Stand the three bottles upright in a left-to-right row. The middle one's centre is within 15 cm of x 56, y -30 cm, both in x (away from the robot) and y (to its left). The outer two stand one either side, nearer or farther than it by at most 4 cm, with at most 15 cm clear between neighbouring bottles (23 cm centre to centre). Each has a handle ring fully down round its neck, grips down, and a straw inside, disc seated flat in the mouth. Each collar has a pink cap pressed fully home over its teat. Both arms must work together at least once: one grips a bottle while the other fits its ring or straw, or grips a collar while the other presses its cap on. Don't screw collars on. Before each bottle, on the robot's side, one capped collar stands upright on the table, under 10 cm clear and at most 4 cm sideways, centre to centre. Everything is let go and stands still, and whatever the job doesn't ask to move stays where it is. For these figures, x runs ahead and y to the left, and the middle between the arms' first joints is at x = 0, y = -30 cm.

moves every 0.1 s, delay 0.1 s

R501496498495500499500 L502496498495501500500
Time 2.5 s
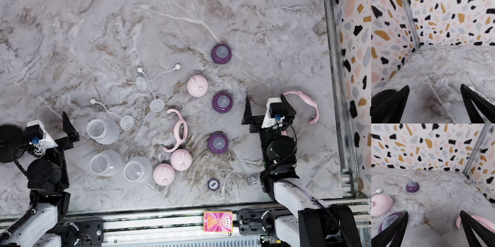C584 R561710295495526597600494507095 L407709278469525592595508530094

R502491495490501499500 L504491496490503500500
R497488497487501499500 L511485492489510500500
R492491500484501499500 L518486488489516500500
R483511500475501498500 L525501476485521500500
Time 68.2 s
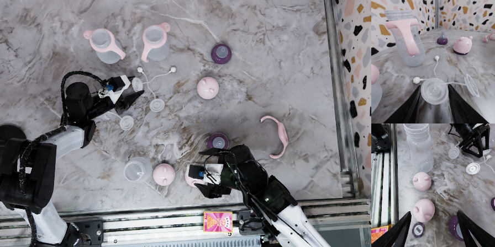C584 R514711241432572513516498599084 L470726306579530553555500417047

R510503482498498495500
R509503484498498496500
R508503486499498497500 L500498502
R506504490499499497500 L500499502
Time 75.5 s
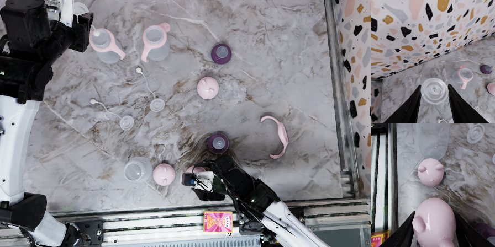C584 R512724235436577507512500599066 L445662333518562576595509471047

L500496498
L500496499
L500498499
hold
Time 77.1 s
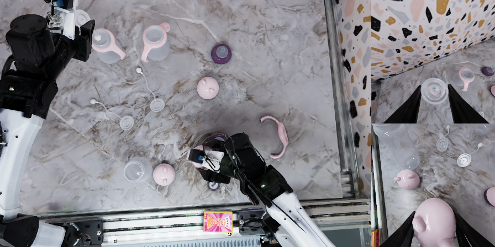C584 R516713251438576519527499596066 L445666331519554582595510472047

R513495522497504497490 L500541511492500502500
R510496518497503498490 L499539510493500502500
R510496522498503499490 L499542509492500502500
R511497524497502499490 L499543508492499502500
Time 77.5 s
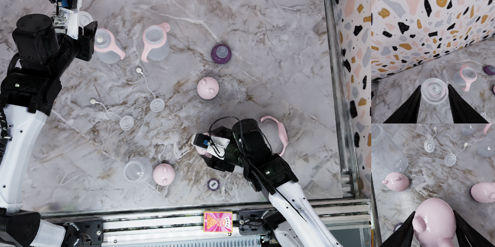C584 R519710260440577522532498595066 L446670332518557580595509471047

R514497533497504498490 L499547508492499503500
R515496537498504499490 L499553508490499503500
R515499535497503499490 L500553507490500503500
R515502535497502499490 L500548507491500503500
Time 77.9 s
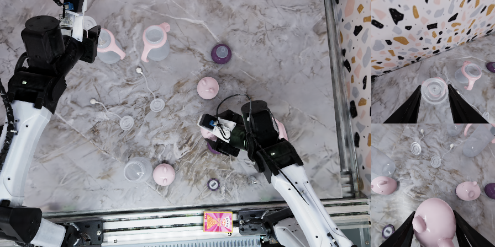C584 R523707272442577526538498592066 L446678333518561578595509471047

R515504535496501499490 L500543505492500503500
R514505534496500499490 L500539505493500502500
R515507534496500500490 L500536505493500502500
R515508533496500500490 L500536505494500502500
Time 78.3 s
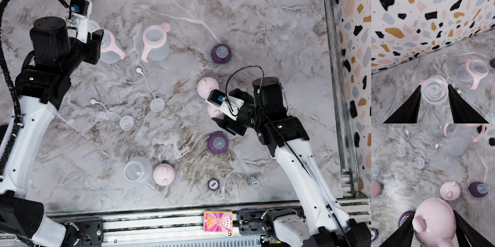C584 R528707286443577528542498591066 L446684333517564575595508471047

R515510532496499500490 L500535505494500502500
R514511532496499500490 L501533505495500502500
R513512532496498501490 L500533505495500502500
R513513531495498501490 L500533504495500502500
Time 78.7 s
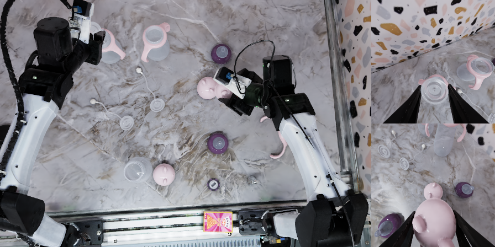C584 R533707300444577530544497590066 L446688334517565574595508471047

R513514531495497501490 L500534503495500502500
R513514530494497501490 L500534502494500502500
R512513528494497501490 L500531502495500502500
R511513526494498501490 L500528503495500502500
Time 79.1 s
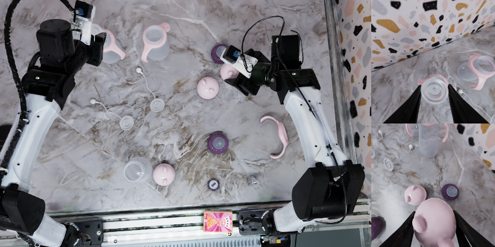C584 R538709314444577530544497590066 L446690333517565574595508471047

R508513520494499501490 L500526503495500502500
R507513516494500501490 L500525503495500502500
R505512510494500501490 L500525503495500502500
R504511508494500501490 L500525503495500502500
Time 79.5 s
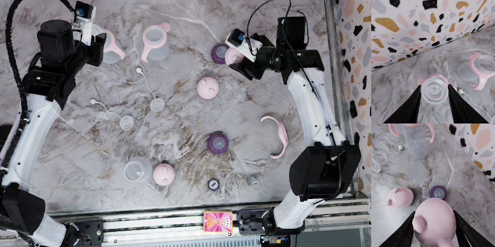C584 R540709324444577531544496590066 L446691334517566573595508471047

R503511505494500501490 L501521502496500501500
R502512504494500501490 L501511501
R501513502494500501490
R501514502494500501490 L500497500
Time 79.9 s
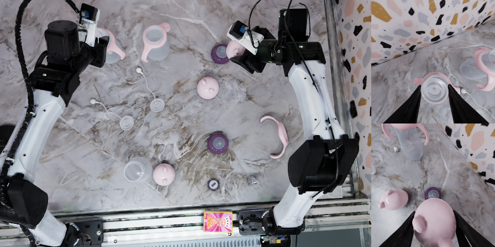C584 R541708328444577532545496589066 L446698334516569570595508471047

R499516501495500502490 L500497500
R498517500496500502490 L500497500
R497519497495500501490 L500497500
R496520495494500501490 L500497500
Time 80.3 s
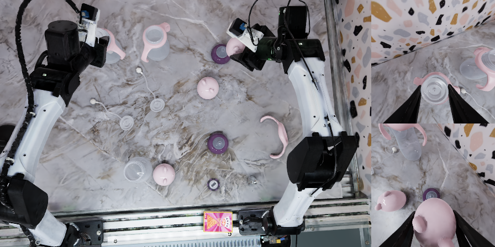C584 R541708330444576532545496589066 L446698334516569570595508471047

R496521493493500501490 L500497500
R498521494493500501490 L500498500
R499520494493500501490 L500498500
R499520494493500501490 L500498500
R499519494494500501490 L500498500
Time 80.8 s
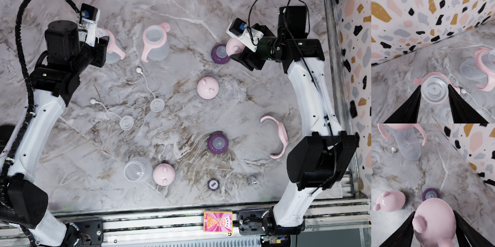C584 R541709330444576532545496589066 L446698334516569571595508471047

R499517494494500501490
R499515494495500501490
R499512494495500501490
R499507495497500501490
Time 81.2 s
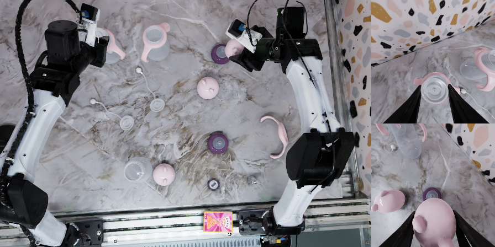C584 R541712330443577529544498590066 L446698334516569571595508471047

R499503497
R500500498
hold
R500498500
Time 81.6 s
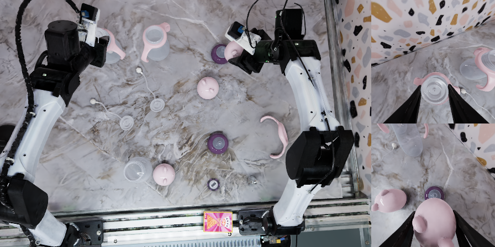C584 R541714329443577527544501590066 L446698334516569571595508471047

R500498500
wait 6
R490496511502501500490 L500499500500500500512
R479493521504502501490 L500499500500500500512
R475506524504502501490 L500499500500500500508
R473522522503501500490
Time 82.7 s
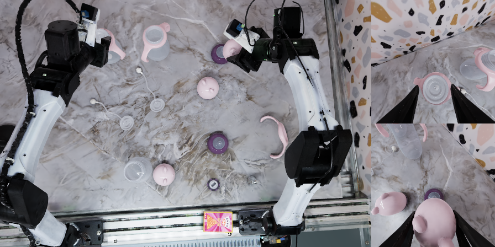C584 R538713331442576529545501589066 L446698334516569571595508471058

R484534514
R495536510501501498490
R501531507501501498490
R503526507501501498490
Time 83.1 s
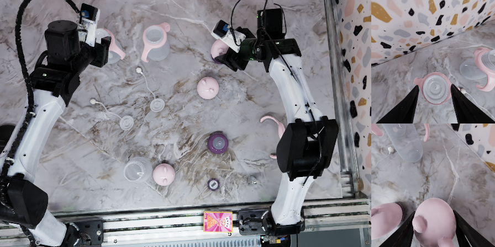C584 R531721332441576527544503590066 L446698334516569571595508471058

R504526505500501497490
R505528501498502496490
R507531496496502495490
R509533493494502493490
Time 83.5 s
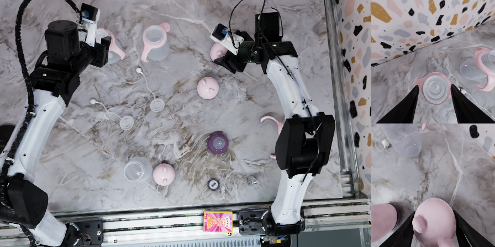C584 R531726332441576526544504590066 L446698334516569571595508471058

R509534493493502493490
R510539490491502492490
R510538490492502493490
R510538491492502493490
R510538490492502493490
